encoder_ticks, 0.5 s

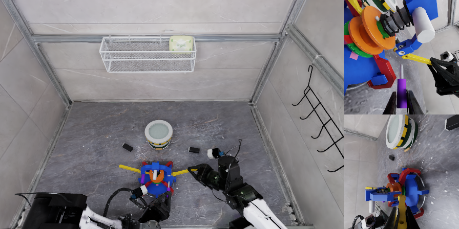R joints 22 44 20 -9 -27 57, 220 -139 140, 53 69 -48, -5 -55 -84, 11. L joints -91 97 27 43 -58 -86, 138 -37 97, 84 -48 -25, -3 -50 87, 12. Camera -120 -51 885, 65 -1 -76, -2 -100 0
2297,2543,2278,1951,1742,2691,11,1010,3157,2360,2543,1385,1069,12

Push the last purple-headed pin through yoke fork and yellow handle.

2300,2544,2282,1958,1748,2698,0,1010,3157,2360,2543,1385,1069,0
